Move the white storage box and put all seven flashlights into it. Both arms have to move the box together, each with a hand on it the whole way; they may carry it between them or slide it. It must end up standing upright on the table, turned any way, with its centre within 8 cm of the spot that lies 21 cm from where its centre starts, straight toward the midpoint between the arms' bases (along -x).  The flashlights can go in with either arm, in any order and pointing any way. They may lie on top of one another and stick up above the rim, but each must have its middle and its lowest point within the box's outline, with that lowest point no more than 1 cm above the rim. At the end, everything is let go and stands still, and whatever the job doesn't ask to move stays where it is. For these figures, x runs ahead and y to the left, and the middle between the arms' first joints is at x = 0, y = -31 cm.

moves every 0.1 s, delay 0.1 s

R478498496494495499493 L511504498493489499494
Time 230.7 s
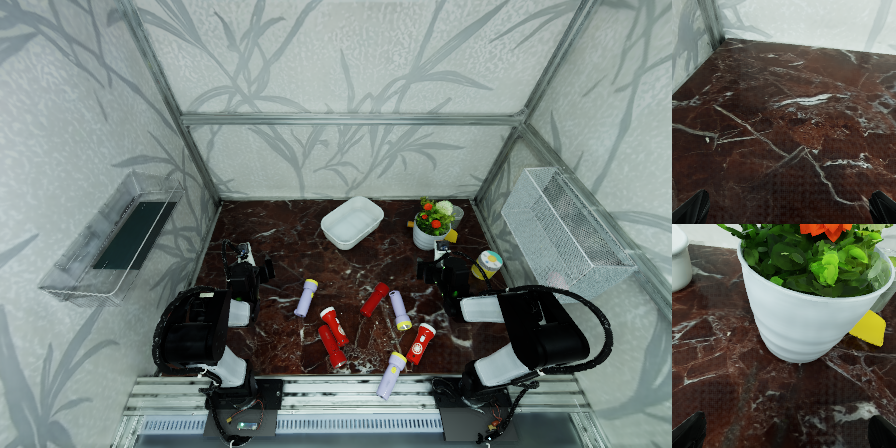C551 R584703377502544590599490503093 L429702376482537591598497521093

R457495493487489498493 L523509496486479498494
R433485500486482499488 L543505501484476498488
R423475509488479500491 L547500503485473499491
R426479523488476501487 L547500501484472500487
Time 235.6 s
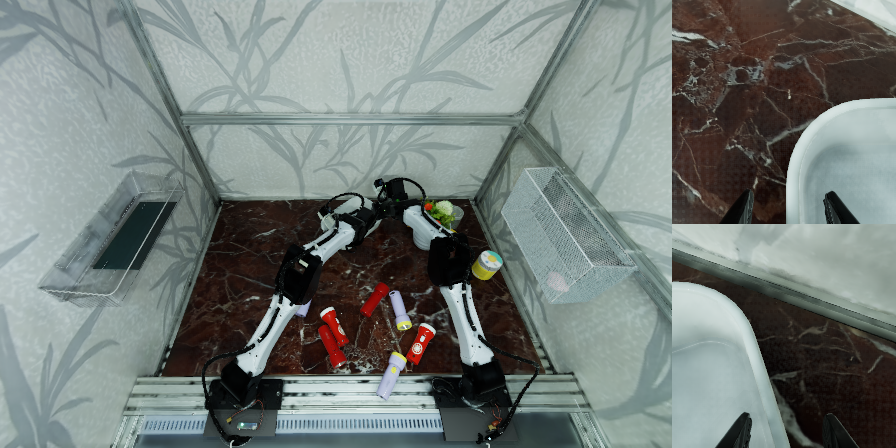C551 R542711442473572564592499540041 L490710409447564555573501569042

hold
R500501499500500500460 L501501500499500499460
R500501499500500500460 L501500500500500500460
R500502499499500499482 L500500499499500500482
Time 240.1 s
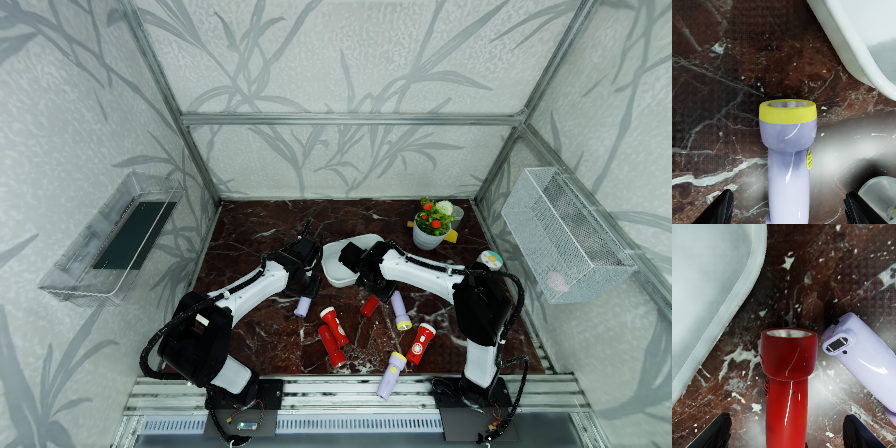C551 R534704347519596521579497439064 L476705349508596527596500473065

R499498501
R499498501
R499498501
R499498501
R499498501
R499498501
R499498501
R494515499502500502500
R488532497504501503500
R492542496502501502500
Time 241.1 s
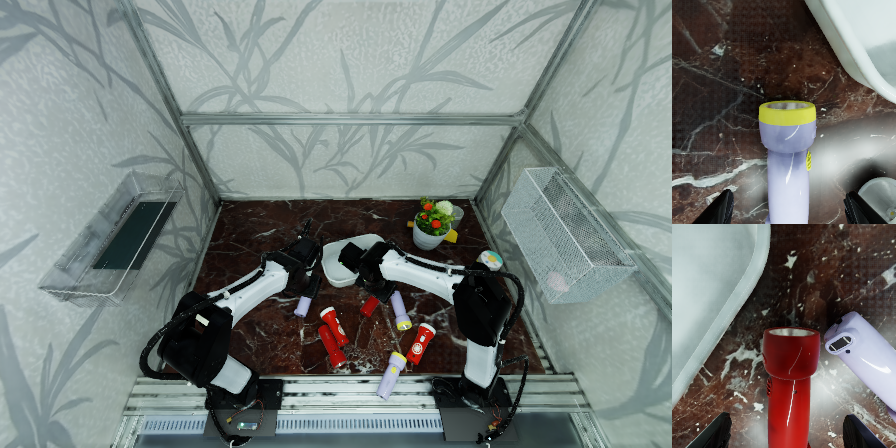C551 R533705347518596522580499440064 L476704349508596527596500473065

R497545497501501500500
R502540500500501498500
R505538499499501497500
R507529498498501496460
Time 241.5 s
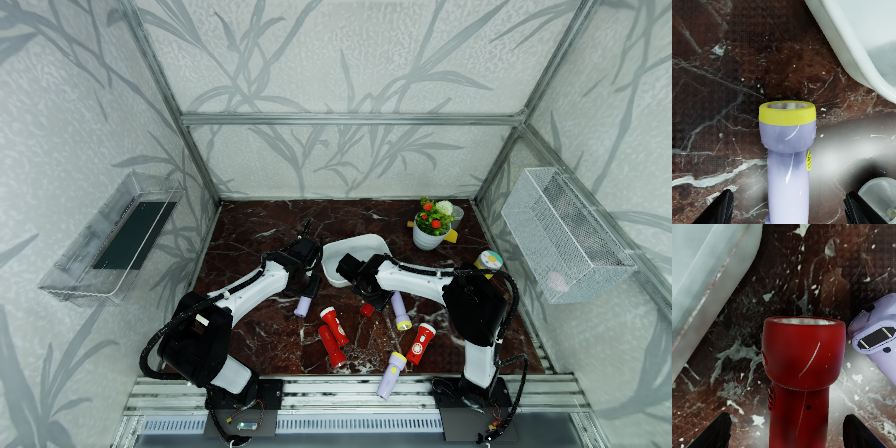C551 R531715346516596524580502440064 L476704349508596527596500473065

R507522497498501496460
R507517497498501496460
R508517497497501496464
R513491492496501494464
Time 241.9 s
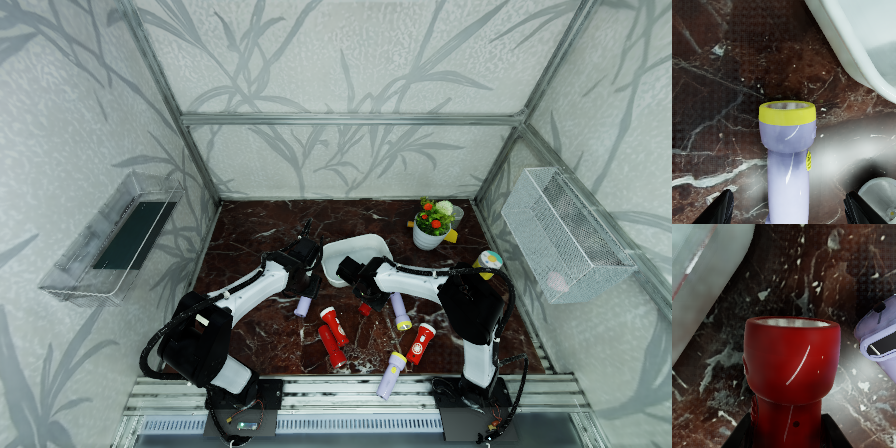C551 R531717346516596524580502440037 L476704349508596527596500473065

R517465489494501492464
R516442498495484490490
R512425508496468491490
R509439529496455492490
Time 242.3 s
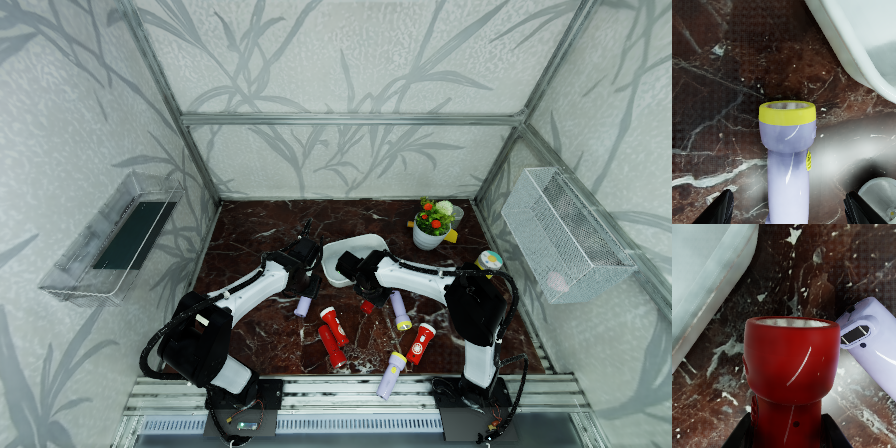C551 R531707346518596523583498445037 L476704349508596527596500473065

R509461546495450490490
R509487564496449489490
R505504573497449490490
R503517572497451490490
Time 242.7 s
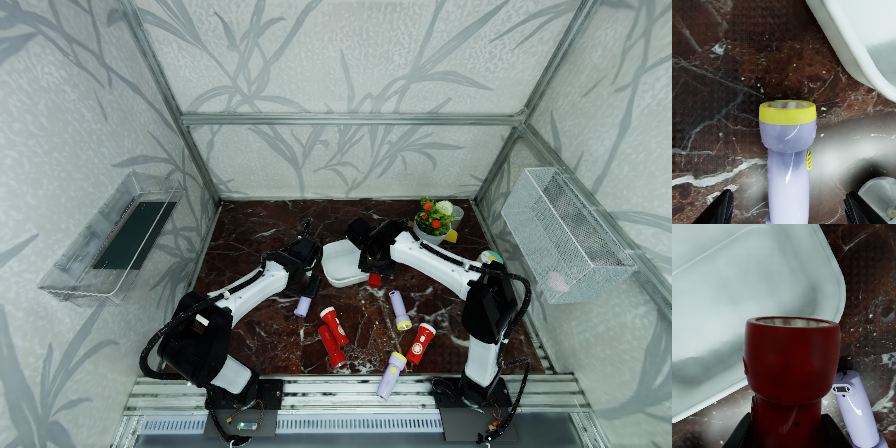C551 R532690362510595529599495484037 L476704349508596527596500473065

R501519572498453492490
R502519556499466495490
R502519541499477496490
R500517521499486498490
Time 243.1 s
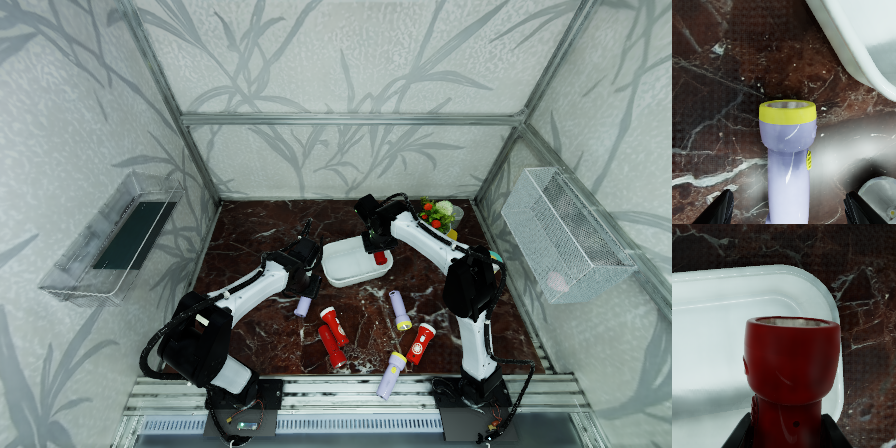C551 R535693382506595530597488520037 L476704349508596527596500473065

R497513512499491499490
R496511507499495500490
R496510507499497500490
R496510507
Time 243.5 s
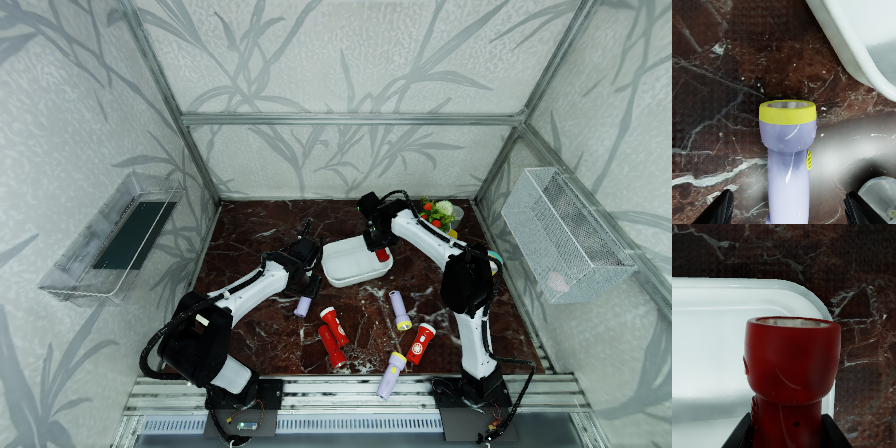C551 R536695385505595529595486527037 L476704349508596527596500473065

R497510506
R498510504
R499506503
R499502503
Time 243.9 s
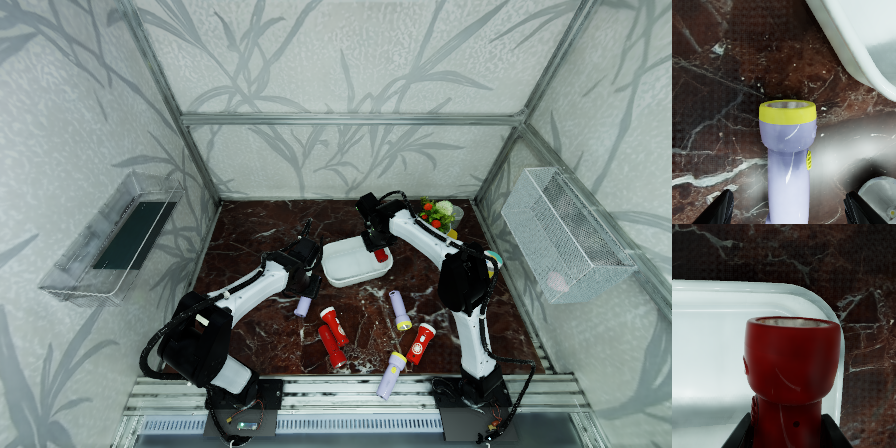C551 R535697386505596528595486529037 L476704349508596527596500473065

R499500502
hold
hold
hold
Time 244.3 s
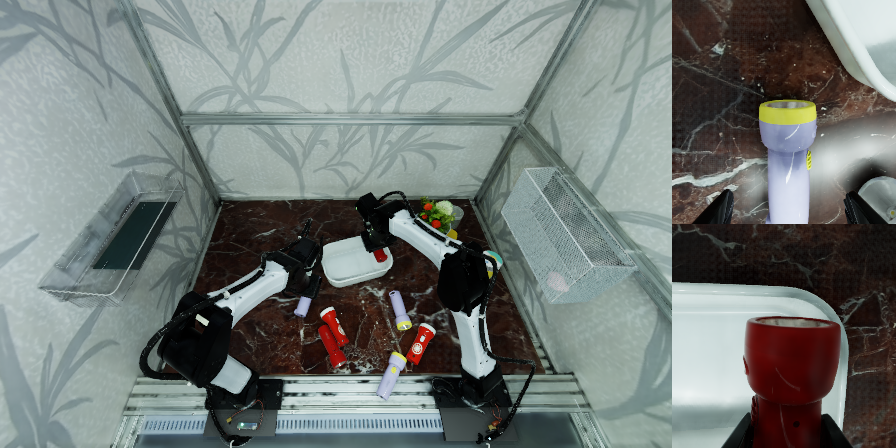C551 R534697386504596529595487530037 L476704349508596527596500473065

hold
R496507505500499510490
R493514509500498520490
R497529506499499516490
R502534502499500508490
R497523501502499504490
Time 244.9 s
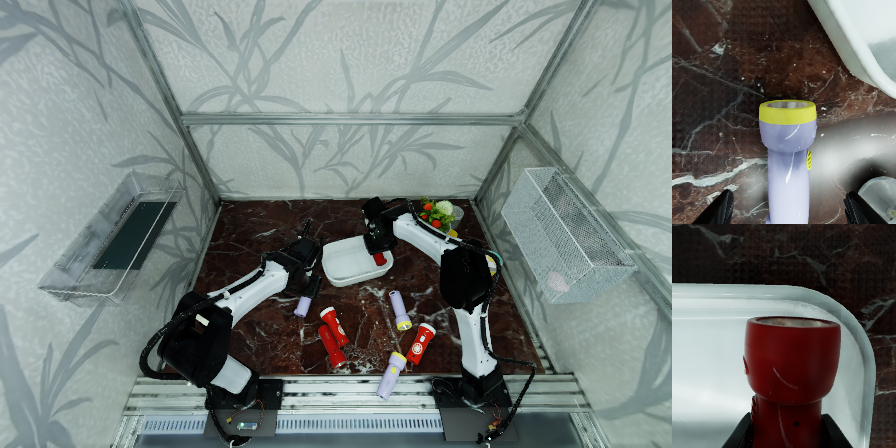C551 R536707387495597525596498529037 L476704349508596527596500473065

R495520500502499503490
R497519497 L502515501502500500500
R498519495500499500490 L505530502504500499500
R500515494499499499514 L505539501503501499500
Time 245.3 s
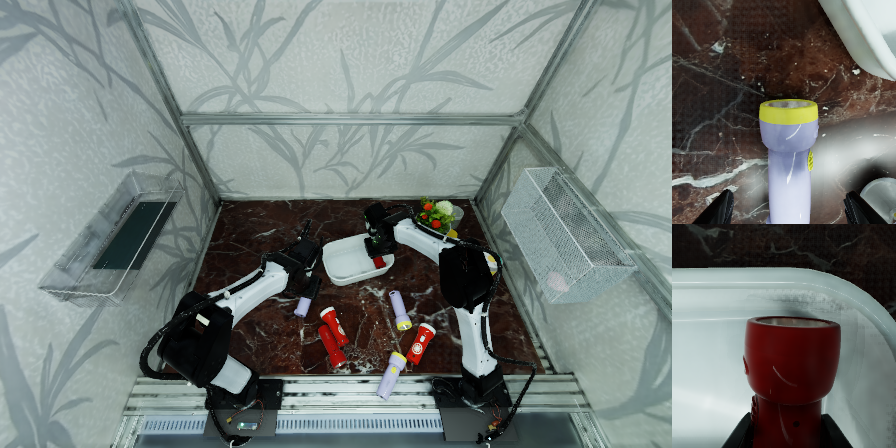C551 R536712388492596526596500528037 L476707348507596527596500474065

R500512494498499499511 L505538505503500499500
R500510493498499499510 L506531507502500499500
R501510492 L506526506
R503483488496499498500 L505517505501500499460
